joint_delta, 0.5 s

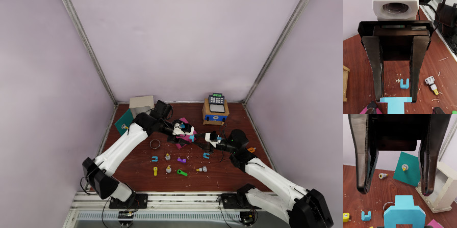R joints 28 58 33 23 -49 -18, 226 -51 273, 26 97 -3, 93 -24 28, 32. L joints -37 86 91 -54 47 60, 221 -12 306, -9 -85 -52, -93 26 -27, 51. Camera -112 59 873, 64 1 -77, 0 -100 -2

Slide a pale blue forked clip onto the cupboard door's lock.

R500500500499500500468 L500510498509483497501
